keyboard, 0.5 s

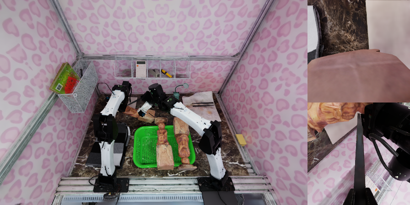R -73 617 563, -60 50 62, -63 -77 0, 15. L -245 747 584, -31 93 21, 14 -17 97, 53. Camera 889, -1 76 65, 100 1 0

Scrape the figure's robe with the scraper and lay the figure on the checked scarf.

R> d35 f16 s4 k2 e2 l2 x15 L> x39
